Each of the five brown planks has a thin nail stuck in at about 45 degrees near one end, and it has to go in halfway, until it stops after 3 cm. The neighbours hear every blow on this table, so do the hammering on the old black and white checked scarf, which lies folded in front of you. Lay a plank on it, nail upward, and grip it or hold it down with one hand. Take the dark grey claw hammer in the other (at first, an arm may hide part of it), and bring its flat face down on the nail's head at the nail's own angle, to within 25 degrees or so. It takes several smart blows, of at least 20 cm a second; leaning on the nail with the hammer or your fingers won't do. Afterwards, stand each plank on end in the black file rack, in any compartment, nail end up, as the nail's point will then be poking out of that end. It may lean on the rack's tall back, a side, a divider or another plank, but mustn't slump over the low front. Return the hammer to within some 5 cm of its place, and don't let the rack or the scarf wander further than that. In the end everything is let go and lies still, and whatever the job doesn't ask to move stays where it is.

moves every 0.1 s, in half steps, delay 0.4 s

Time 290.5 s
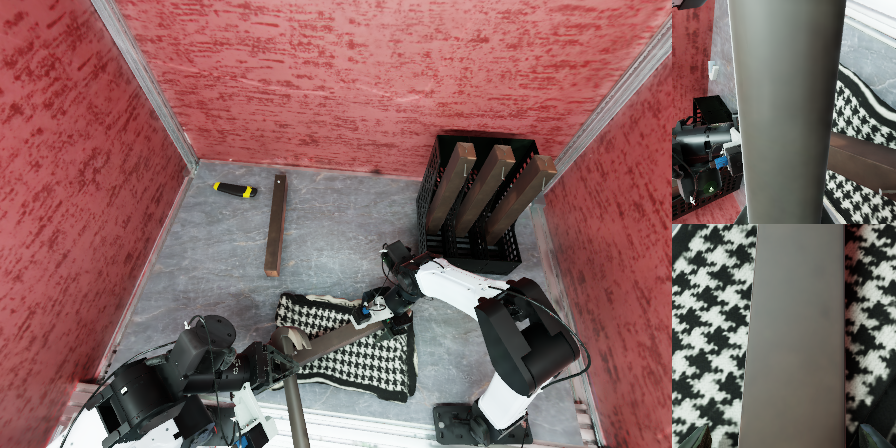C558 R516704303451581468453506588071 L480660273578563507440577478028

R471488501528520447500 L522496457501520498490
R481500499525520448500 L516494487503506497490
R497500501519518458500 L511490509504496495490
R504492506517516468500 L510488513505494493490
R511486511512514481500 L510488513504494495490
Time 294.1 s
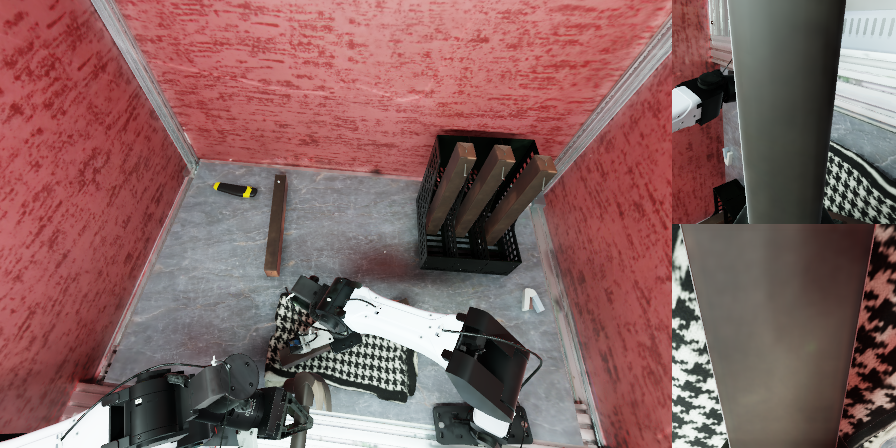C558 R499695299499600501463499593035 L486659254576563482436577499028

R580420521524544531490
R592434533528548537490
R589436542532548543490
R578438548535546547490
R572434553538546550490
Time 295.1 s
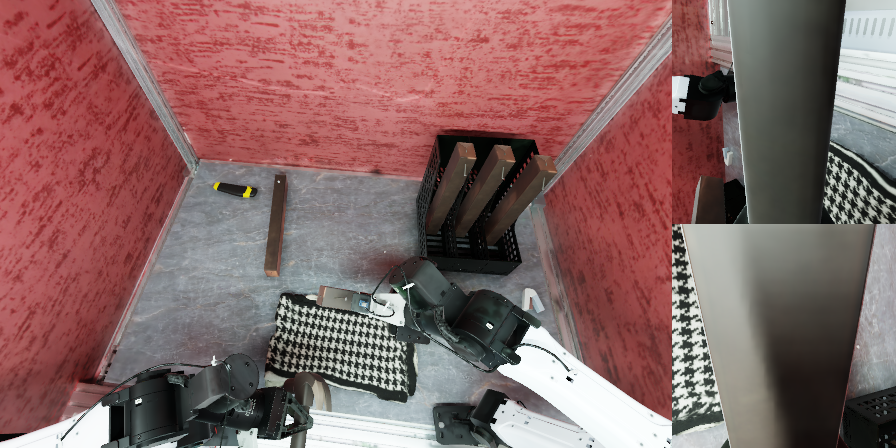C558 R526656304468586540520464591035 L486659254576563482436577499028

R557424562549538556490
R555422561551538555490
R555420561554536554490
R555416561556534555490
R560412561558534554490
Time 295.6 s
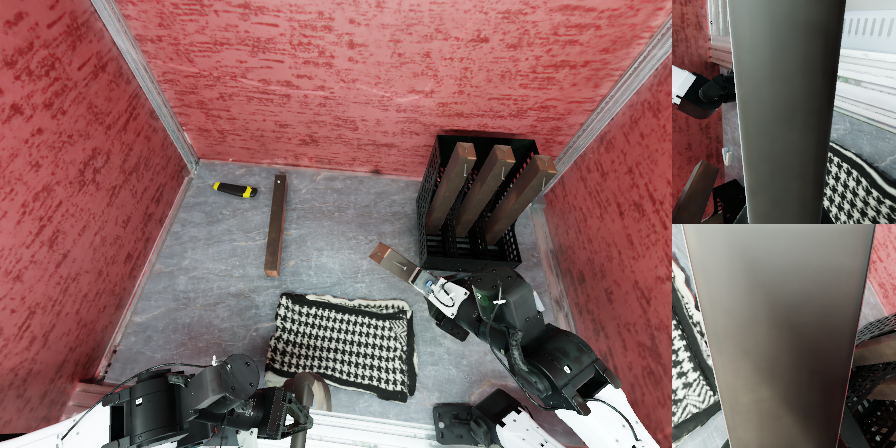C558 R547649311468567567558458570035 L486659254576563482436577499028

R560408559562534551490
R563404558564534550490
R566398555567534548490
R572394553569536547490
R575388550571538544490
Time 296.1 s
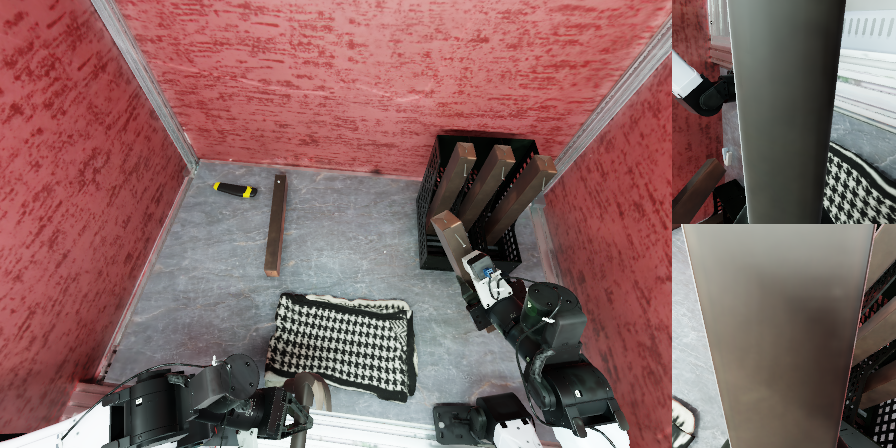C558 R565646318480546586587468538035 L486659254576563482436577499028

R576386546572538542490
R553390534562526527490
R530400523552516515490
R510412513543506505490
R502420505539502500490
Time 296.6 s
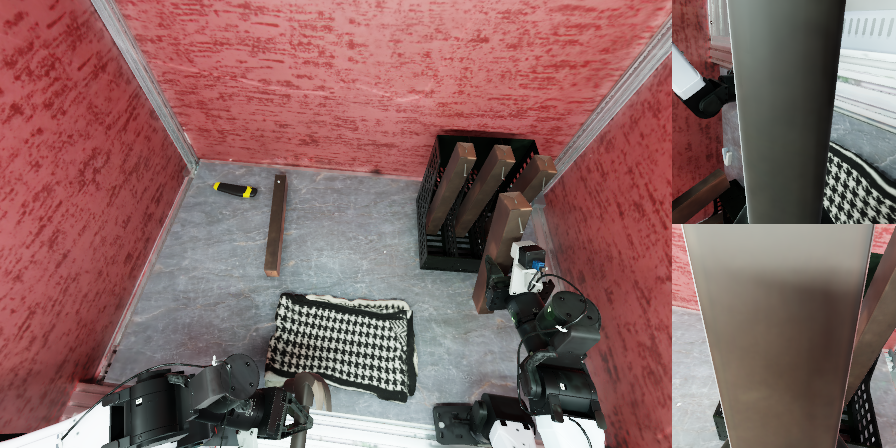C558 R581644325499525597599490504035 L486659254576563482436577499028

R502426505535500499490
R500432504533500498490
R499436504530500495490
R499442504528500494490
R499448502524500494490
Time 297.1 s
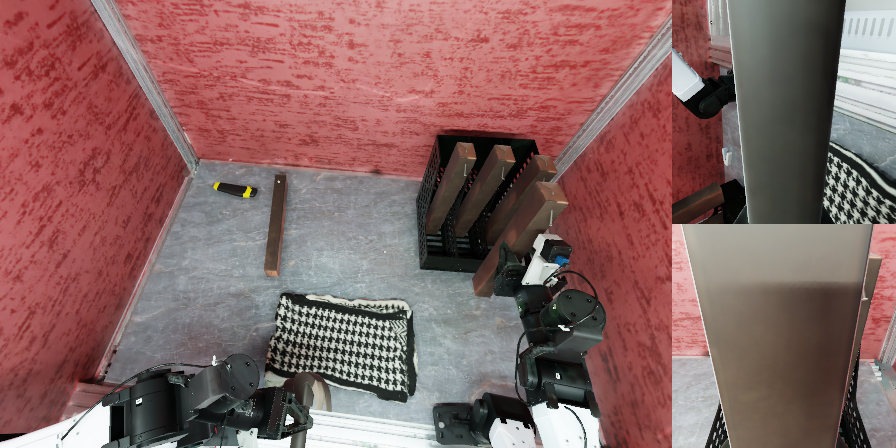C558 R586640328507515599600500493035 L486659254576563482436577499028

R499456502519500495490
R500464500516500498490
R500472500512500498490
R500482500507500499490
R500492500
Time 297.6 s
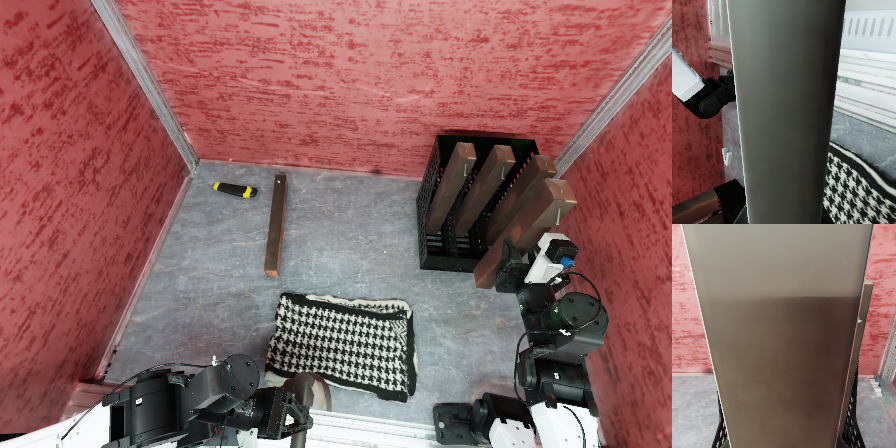C558 R586635329507507600600500493035 L486659254576563482436577499028

hold
hold
hold
hold
R502500538
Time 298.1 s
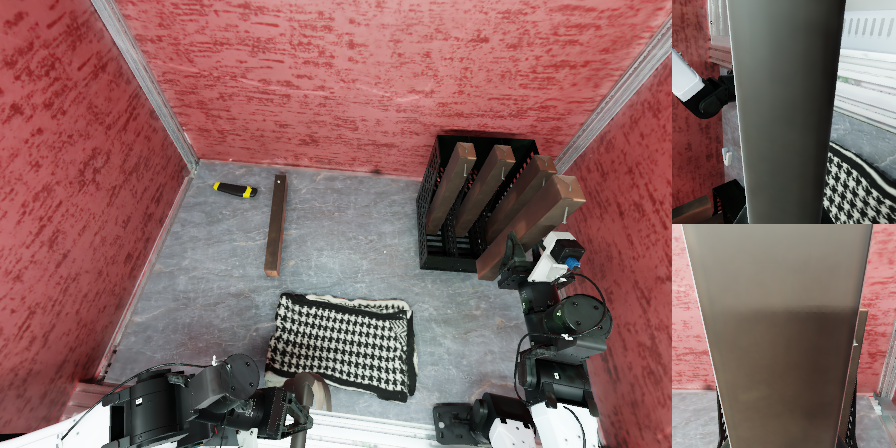C558 R586631329507500600600500493035 L486659254576563482436577499028

R505498573
R508490604498498499490
R509478611
R508474594510500497490
R503462579519500497490
R501496556520500497490
R501532539516500498490
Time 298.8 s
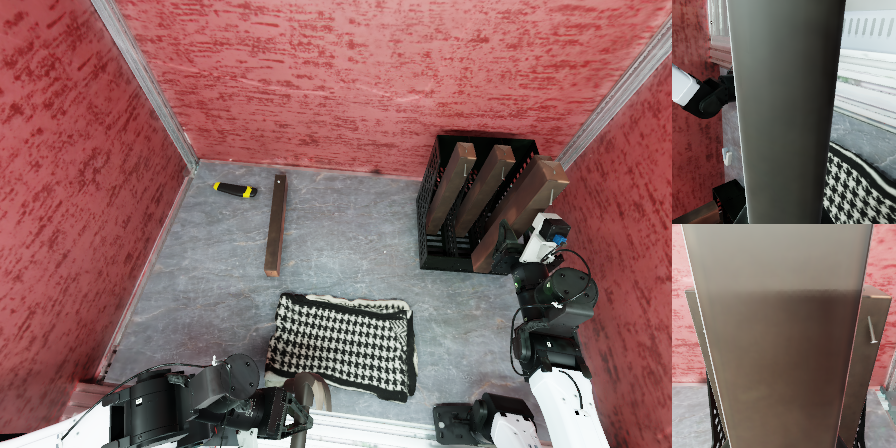C558 R587638341507509599600500493035 L486659254576563482436577499028

R501560520514500497490
R499582508510500497490
R497580503509500499490
R497564501512500498490
R496534500516498498490
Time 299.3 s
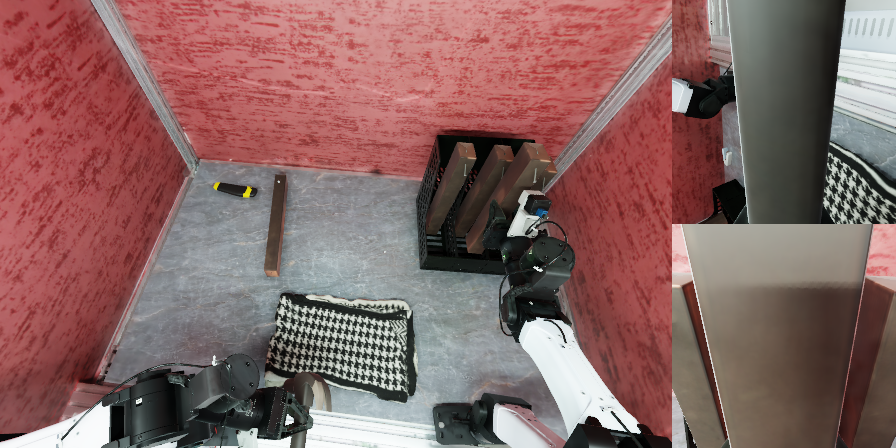C558 R589644355507507599600500493035 L486659254576563482436577499028

R498514499518498499490
R496504499516498498490
R497514497511498500490
R497514497506500500490
R497510497
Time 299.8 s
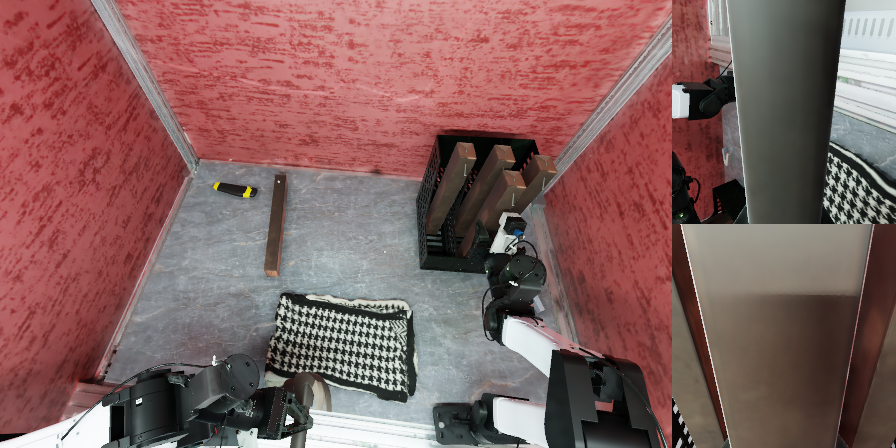C558 R589663356508509599600500492035 L486659254576563482436577499028

R498510495
R498510495
R498512495
R497514497
R497512497
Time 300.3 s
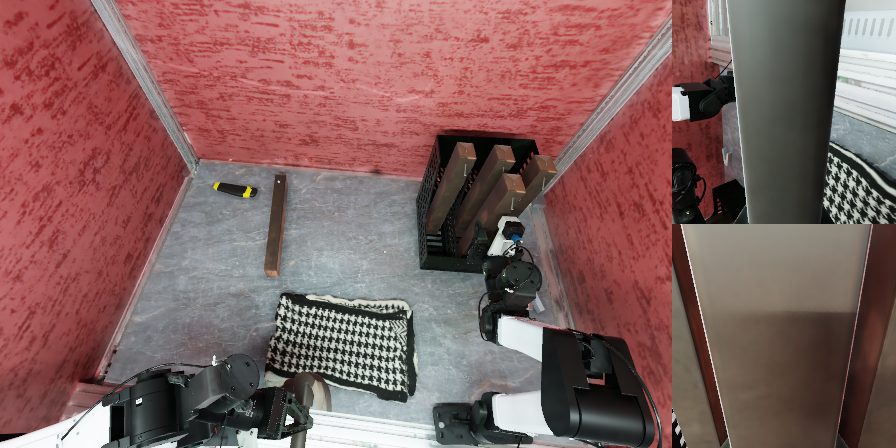C558 R589664356508502600600499492035 L486659254576563482436577499028

R498508499
R498508499
R498508499
R498508499
R498508499
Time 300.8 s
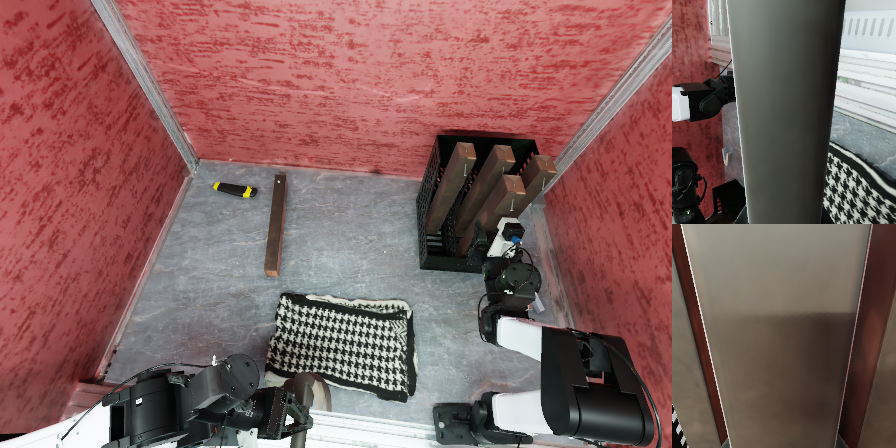C558 R588664356508502600600499492035 L486659254576563482436577499028

R498508499
R500508500
R500508500
R500508500
R500508500
R500508500497498501517
R500508500497498501517
R500508500497500501516
R500516500494500500500
R502520501492500499500
R503520499492500499500
R498512467492500499500
R495504433492500499500
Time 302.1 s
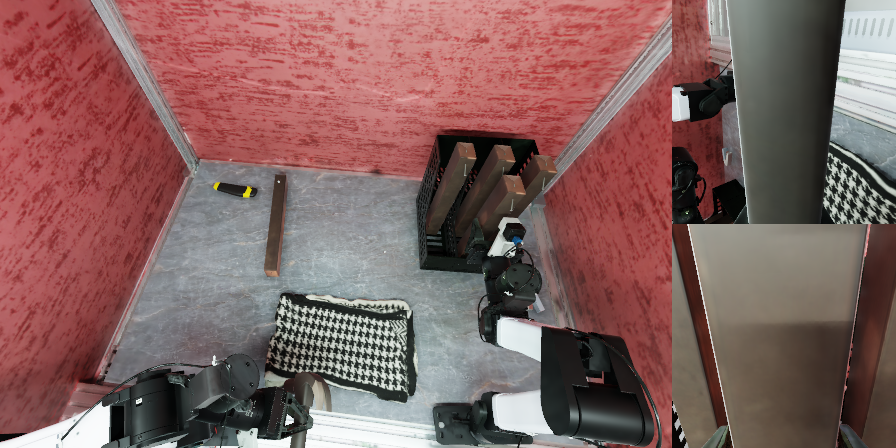C558 R588662356507499600600500493051 L486659254576563482436577499028

R484484405494500500519
R476460400499500497519
R434482439492498499510
R397522478478496500500
R371560509464500498500
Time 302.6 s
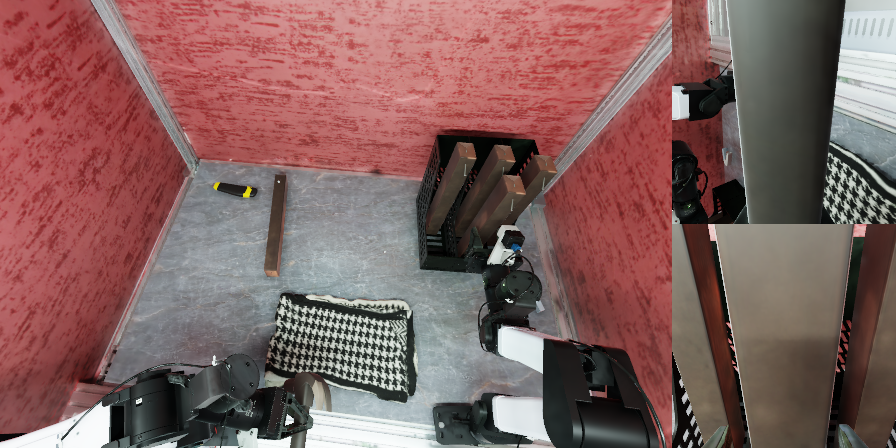C558 R587664349507503600600500493055 L486659254576563482436577499028

R381562517463508496500
R390536522472516495500
R395516525479520498500
R393514524481520499500
R391516523481518499500
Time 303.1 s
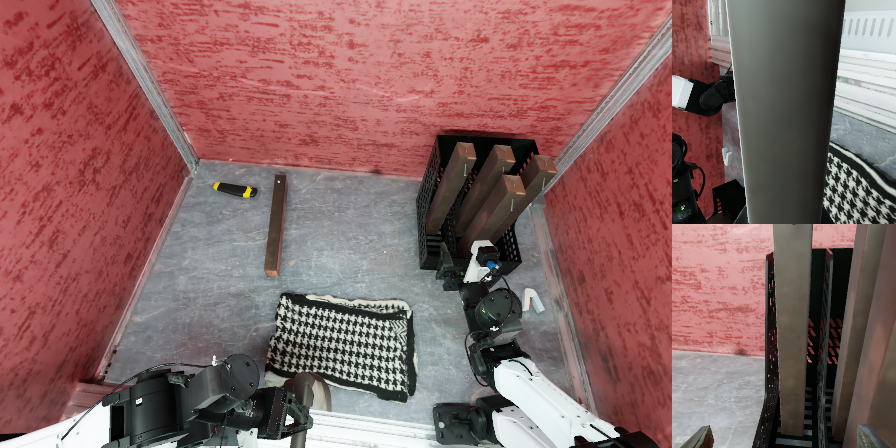C558 R564662340495508600600499505069 L486659254576563482436577499028

R390518522481516499500
R385520523481514499500
R381522521479512498500
R378524520479510498500
R377526517477508497500
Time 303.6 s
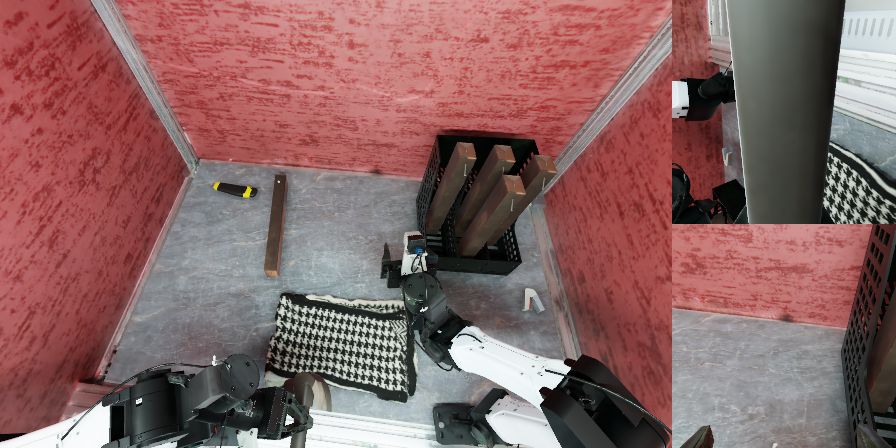C558 R534668344494524597600497507069 L486659254576563482436577499028

R377530515476506495500
R376532515474506494500
R376534515475504492500
R381540512475504492500
R387546508474504490500
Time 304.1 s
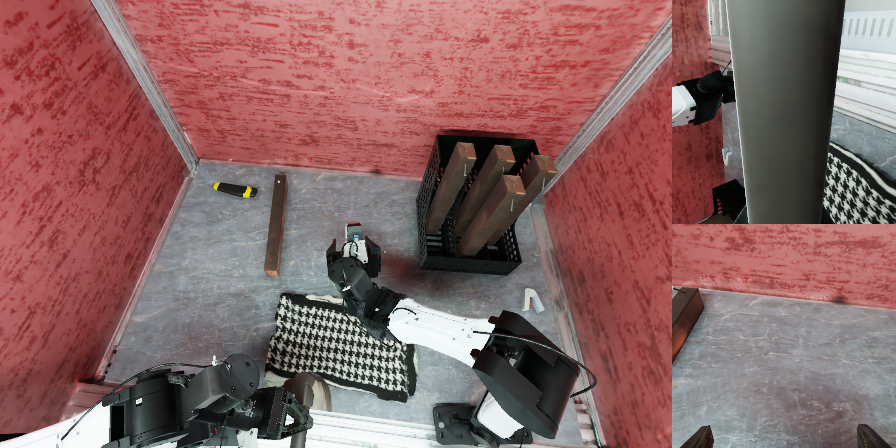C558 R504672349492535593600499509069 L486659254576563482436577499028

R396556506472502489500
R402564503470500488500
R411574501468498487500
R416580499468496487500
R456564491476498486500
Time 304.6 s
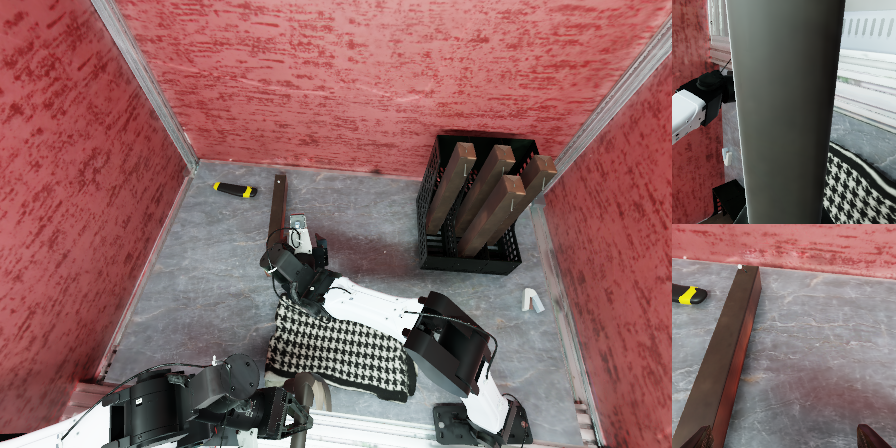C558 R474677354490547588599502510069 L486659254576563482436577499028

R491546485482500486500
R516526483486500486500
R512506492495502491500
R508500497
R505496498
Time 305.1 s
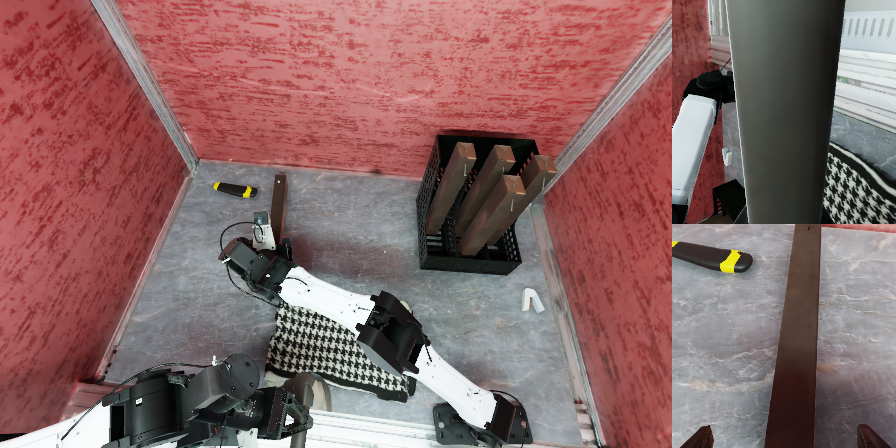C558 R454688356488559580599502513069 L486659254576563482436577499028

R504498500
R504502500
R504506500
R503506499
R502504501
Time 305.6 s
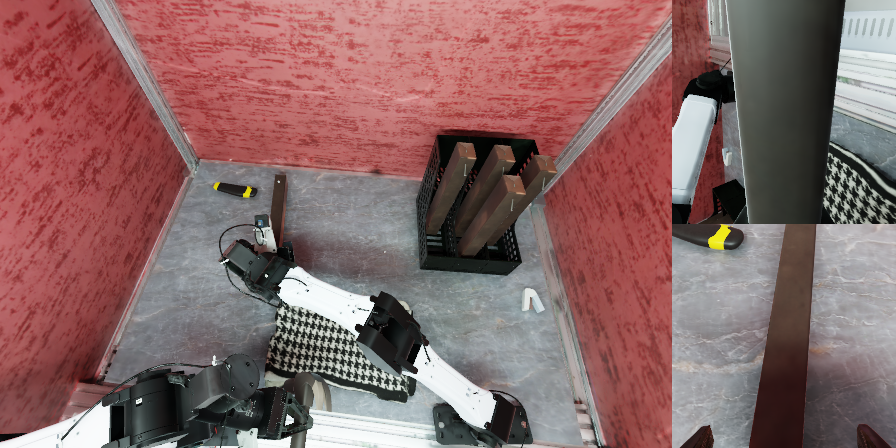C558 R455690355490562578599499513069 L486659254576563482436577499028

hold
hold
R499494502
R499494502
R500496500
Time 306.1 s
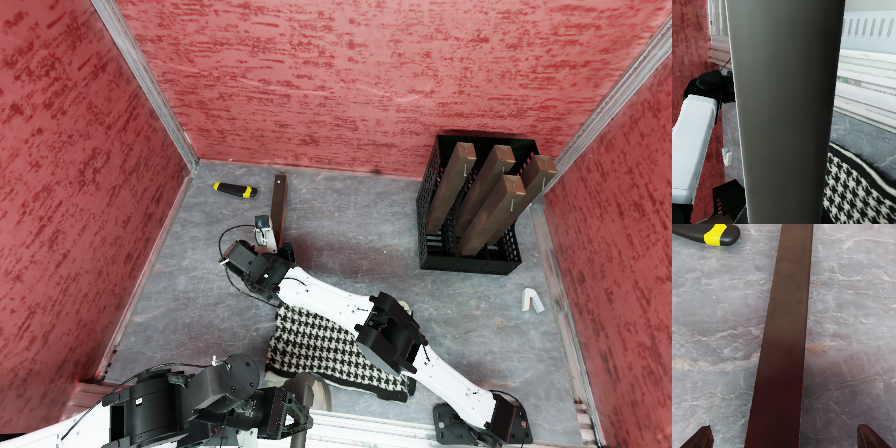C558 R456691355492563578599498512069 L486659254576563482436577499028

hold
R491514507
R481532514
R481552514
R493570508
R501568503
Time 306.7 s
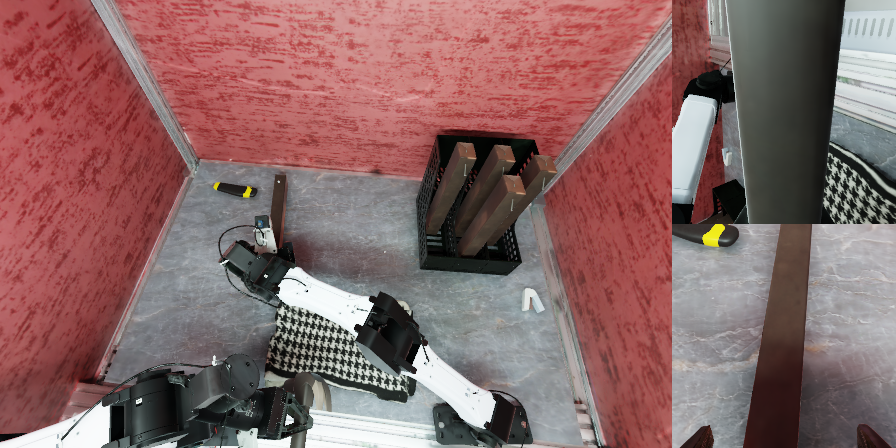C558 R456690355492562578599497512069 L486659254576563482436577499028

R501558503
R499548504
R499544502
R501534503
R502526501
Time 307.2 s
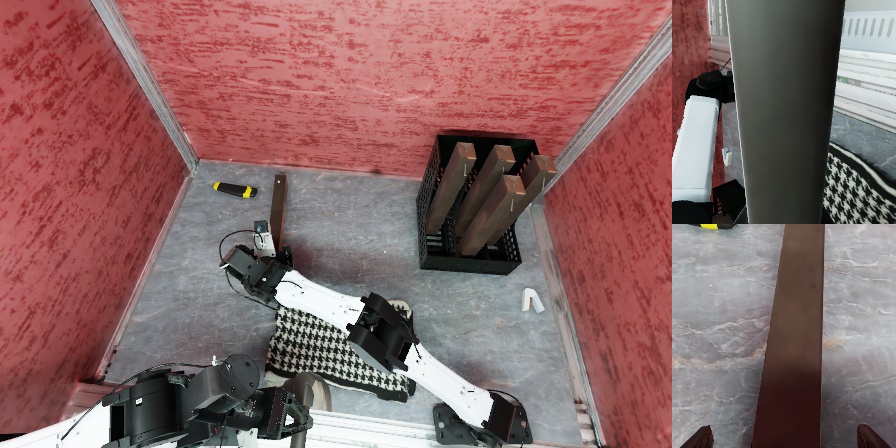C558 R453699356492562578599497512069 L486659254576563482436577499028

R502520501
R504520500
R504520500
R504520500
R504514500
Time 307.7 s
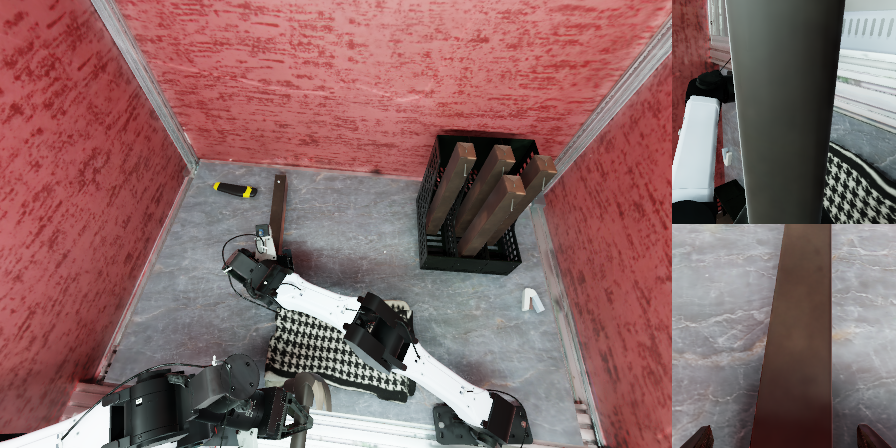C558 R453703356492562578599498512069 L486659254576563482436577499028

R502512501
R502508501
R502504501
hold
hold
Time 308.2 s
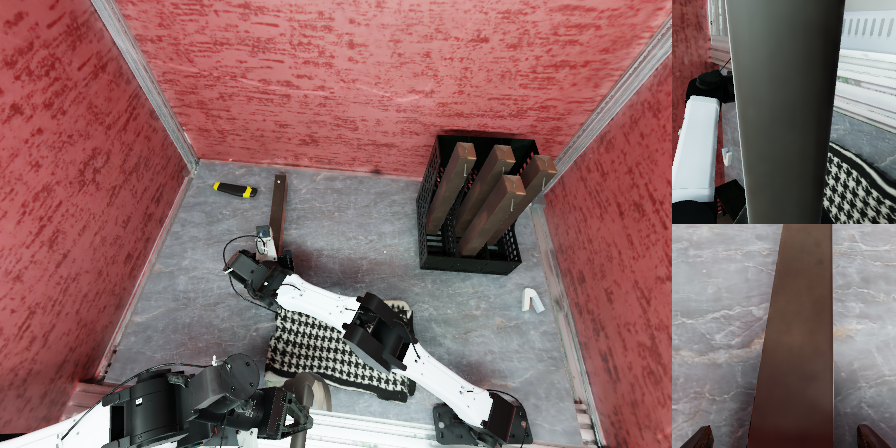C558 R453704356492562578599498512069 L486659254576563482436577499028

hold
R498496499
R498496499
R498496499
R499496502
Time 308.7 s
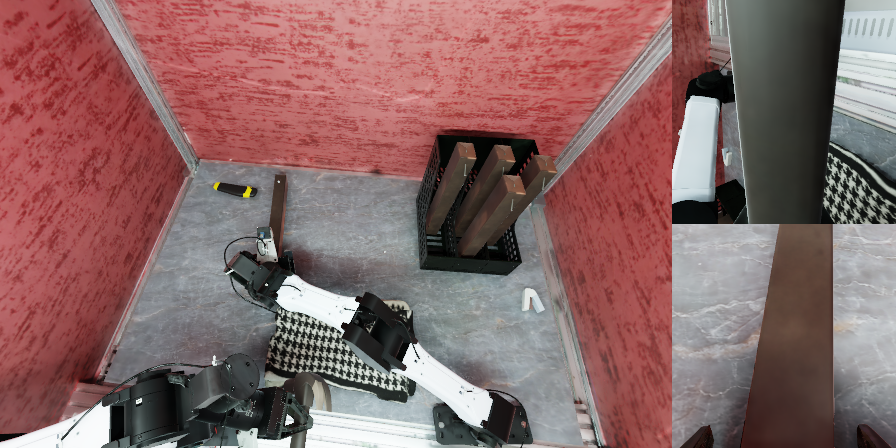C558 R454706356492562578599498512069 L486659254576563482436577499028

R499496502
R498496499
R498496499499500502460
R498496499499500502460
R499496502500500500460
R498496499498498499465
R498496499498498499465
R496498499498498499465
R510424502506500507490
R523354507514504512490
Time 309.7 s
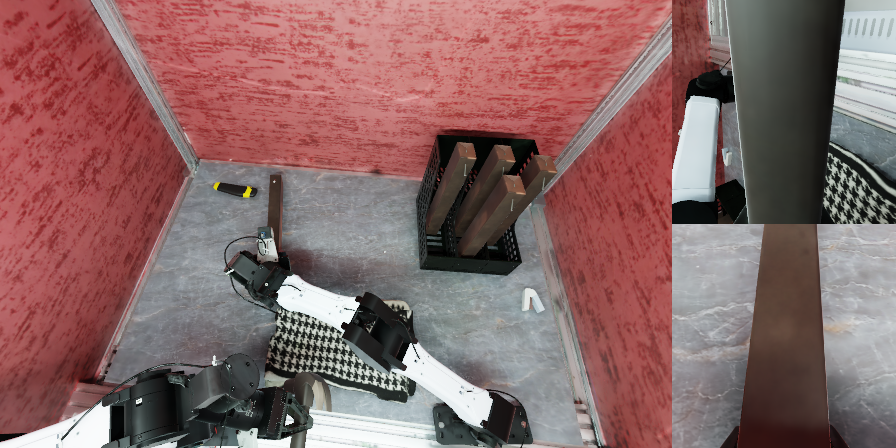C558 R454705356492562578599498511035 L486659254576563482436577499028

R539302505517504516490
R546252508521506522490
R550250505526498526490
R553270502528490526490
R554322485527470524490
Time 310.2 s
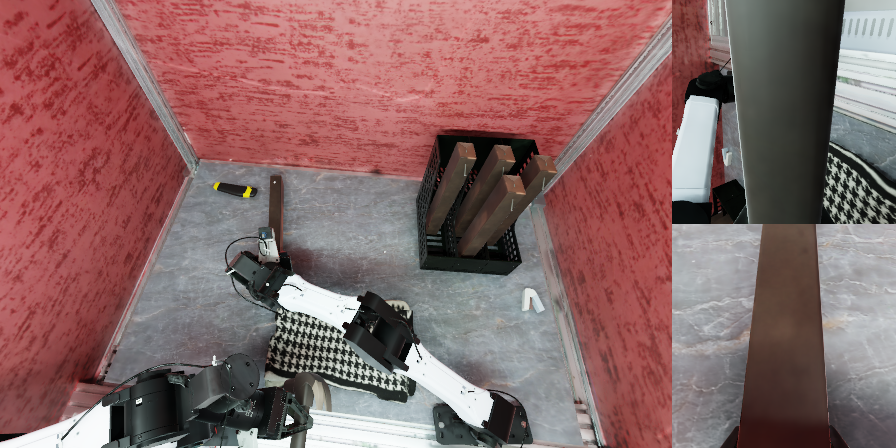C558 R456704355493563577599496512035 L486659254576563482436577499028

R538364476527454524490
R526390467527440524490
R510388465529432529490
R503374465532428532490
R503358465536426538490
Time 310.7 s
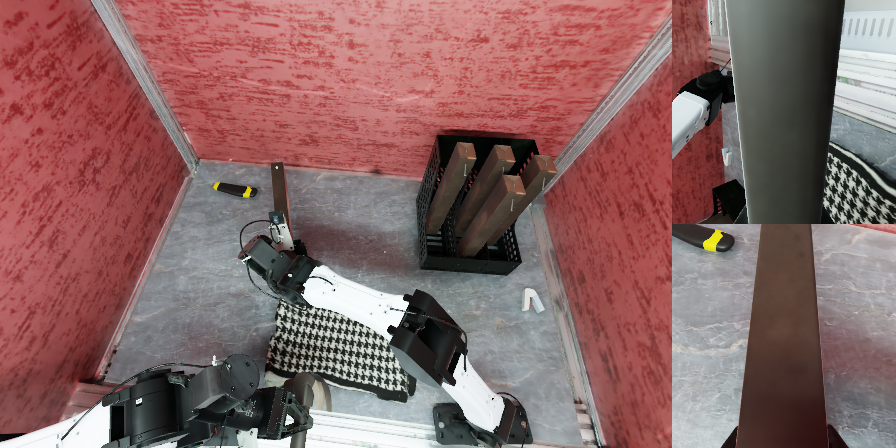C558 R468680349484564575597497523035 L486659254576563482436577499028

R508352464538424539490
R513356462538422539490
R521368459537420536490
R530382452537418532490
R542398444534416529490
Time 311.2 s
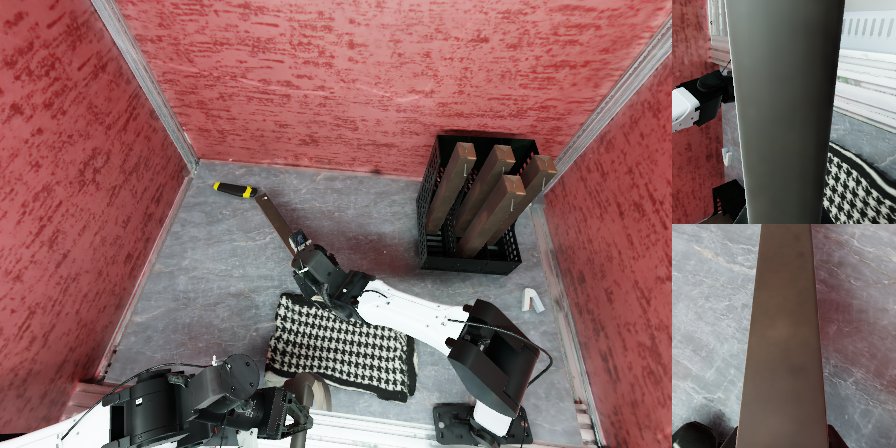C558 R480683337458570558580498560035 L486659254576563482436577499028

R550408436533412526490
R558420426527410524490
R567434415521408522490
R572448406517408522490
R576458397511408522490
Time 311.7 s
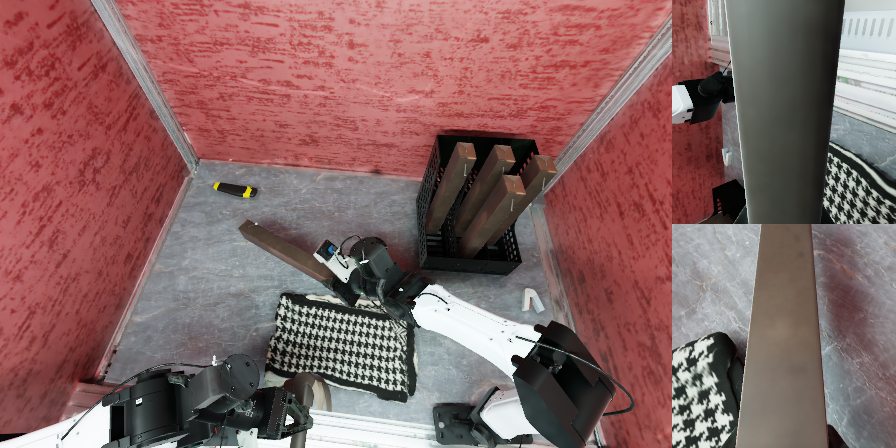C558 R494679328434566535548502587035 L486659254576563482436577499028

R572466395506414524490
R564464401504418527490
R545472415503430531490
R535488424498442532490
R519504432496458531490
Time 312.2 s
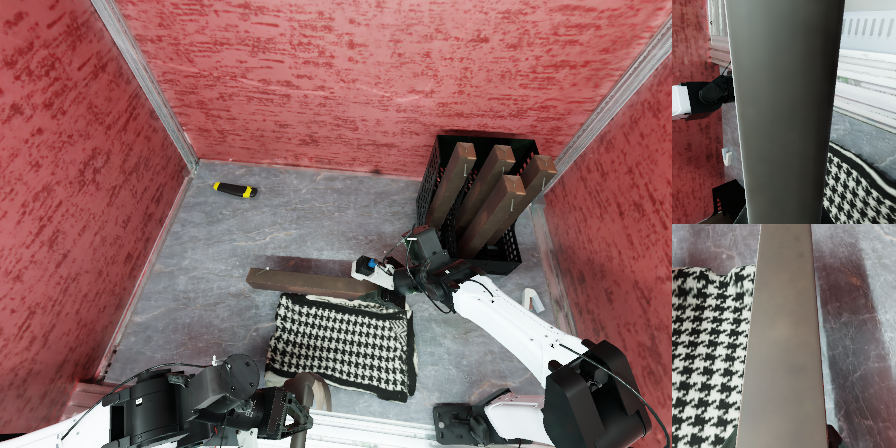C558 R514678318425566504508502600035 L486659254576563482436577499028

R506510448494470530490
R492518462494482530490
R487528469491492529490
R483532474491498529490 L488502536500486500490
R481528484493500529490 L473504571500470500490
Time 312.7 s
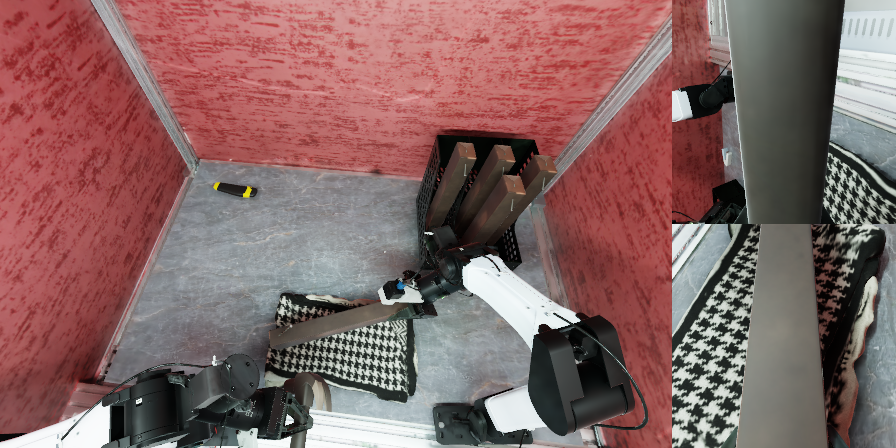C558 R526684309428566479473501596035 L486659254576563482436577499028

R482524491493502529490 L462508599499460502490
R485522494493504529490 L455510601501460503490
R497522492494504519490 L455514590499466502490
R506522491496502509490 L456512583497468501490
R510520491497502501490 L472510547498484499490
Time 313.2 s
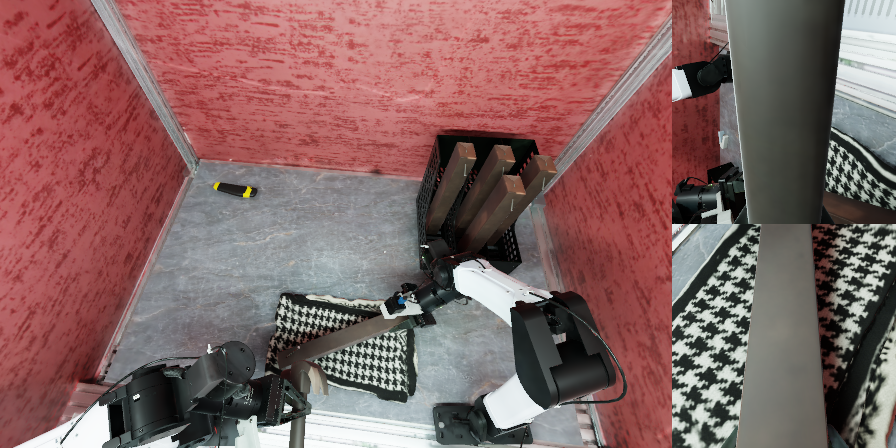C558 R527696305429565473465501594035 L484659262578562491437577491028

R513522490498502495490 L488508513
R512518487496502494490 L502506486496508500490
R512516486494502493490 L503506482496510499490
R512514486494502493490 L502506484496508500490
R512514486494502493490 L502506486496506500490
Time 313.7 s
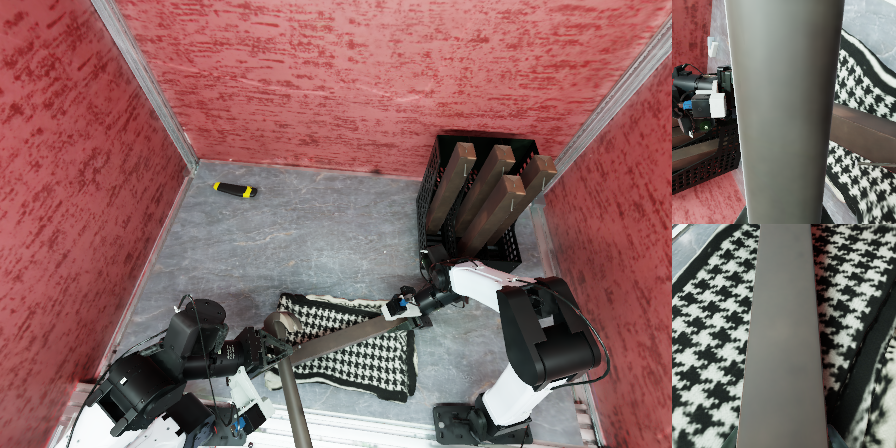C558 R527701306425560473465499594035 L475660283577562516443578474028

R512514486494502493490 L501506487496504500490
R512514486494502493490 L501506492
R512512486494502493490 L500504496
R510512485494502493490
R510510487493502495490
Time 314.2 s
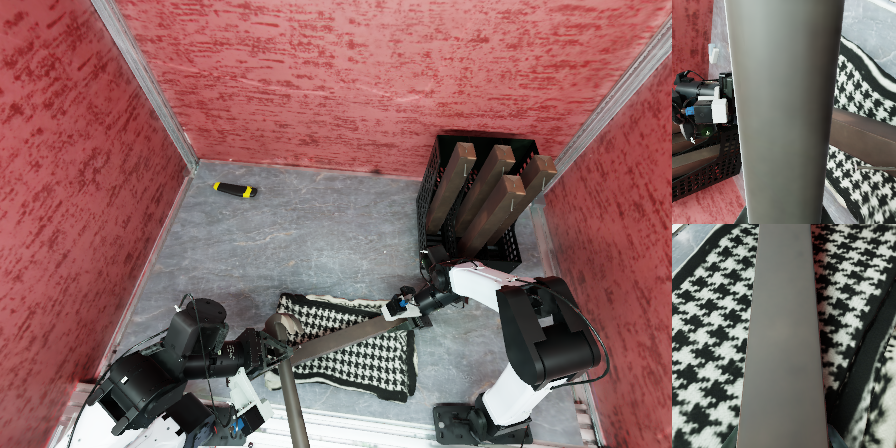C558 R527701306425560473465498594035 L476660281578562513442578476028

R510508487494502493490
R510508487494500493490
R507508488494500493490
R507508488494500493490
R507508488494500493490
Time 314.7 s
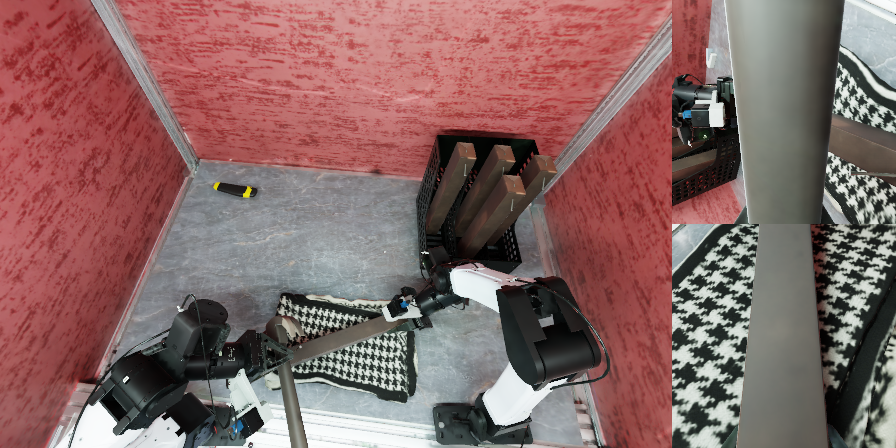C558 R527702306424559474466497594035 L476661280577562512442577475028

R507508488494500493490
R507508488494500493490
R507506488494500493490
R507506488494500493490
R507506488494500493490
R507508488494500493490
R507508488494500493490
R506506490494500493490
R510510497495500496490 L553500508
R512512507499500497490 L604500514
R512512507 L642498527
R508512507 L650488552506486496490
R506512507 L623466565513478488490
R504510506 L598444563519476480490
R504510506 L563436551520480478490
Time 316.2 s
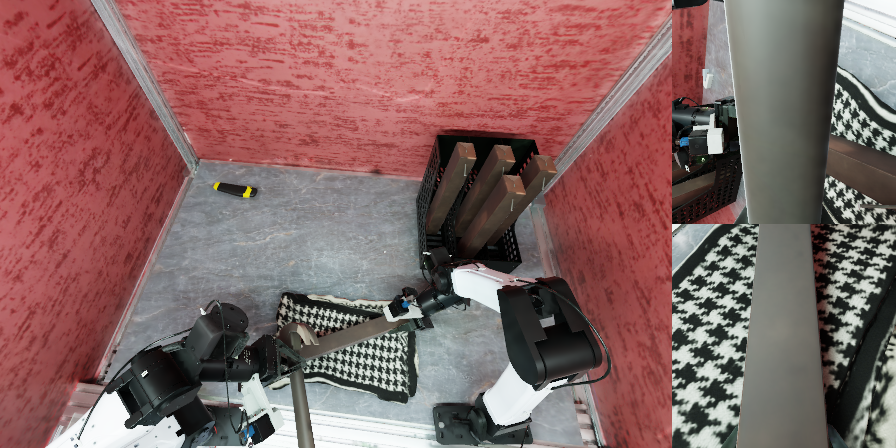C558 R528702306424559474467498594035 L484664276576565502437574477028

R504512506 L538446539516484483490
R506512507 L460540508513486488490
R504510506 L392630480512488492490
R504512506 L395626477509490495490
R504512506 L438576494506492500490
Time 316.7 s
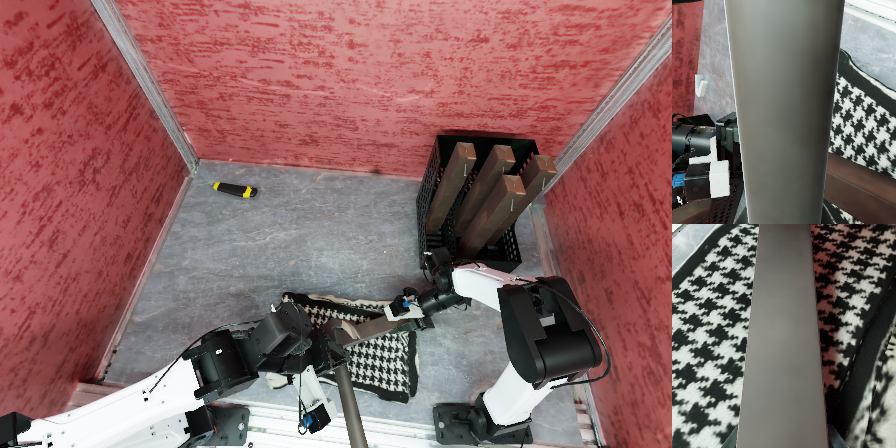C558 R528702306423559474467498594035 L502667280574567504436572474028

R506510507 L535448536500490504490
R504510506 L593380557496488509490
R504510506 L587380557500488506490
R504512506 L562396544509490493490
R504512506 L449532499509490493490
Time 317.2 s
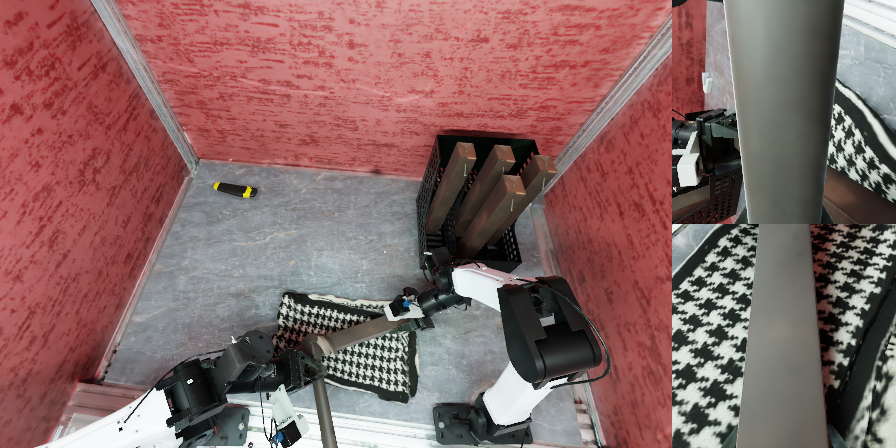C558 R528702306423559474467499595035 L491678276580559508443580479028

R504512506 L366662463503490503490
R504512506 L376658465501490507490
R504512506 L430590487501492507490
R506512507 L537446530500490506490
R506512507 L594378555496490511490
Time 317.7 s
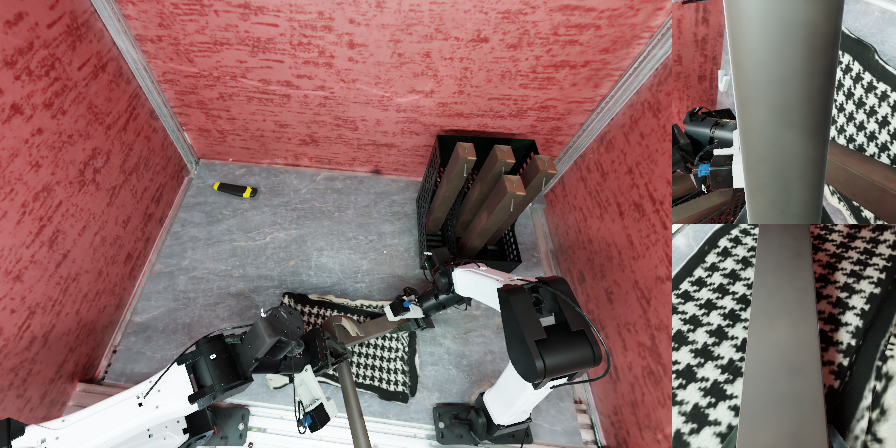C558 R528702306423559474467499595035 L499669280579561507442578477028

R506512507 L587378557500488506490
R506510507 L561396546510490491490
R506512507 L446534500510488491490
R504512506 L364664463503490503490
R504512506 L377660463501490507490
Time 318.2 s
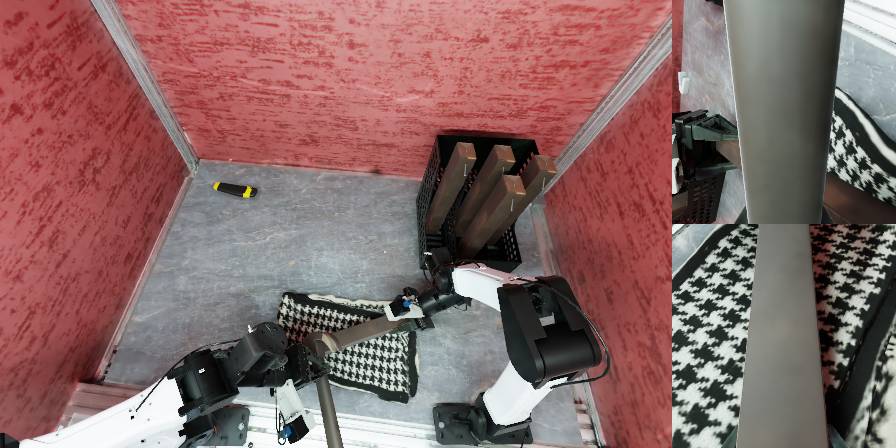C558 R528702306423559474468499595035 L496675278575566505437573475028

R506512507 L432590486501492507490
R506512507 L511492520495490513490
R506512507 L546454536491488518490
R506510507 L503424536492488514490
R506510507504498495490 L450396534501488503490
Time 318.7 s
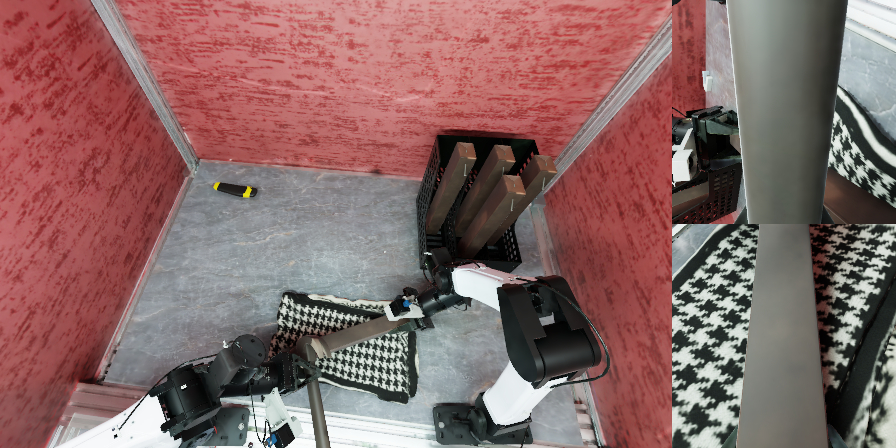C558 R528702306423558474468499595035 L488680275582556510446582482028

R506510507504498495490 L397386525509490495490
R506510507504498495490 L376400513506496500490
R506512507504498495490 L416444490500506506490
R506512507504498495490 L457482472494514509490
R506512507502498494490 L490506461493520508490
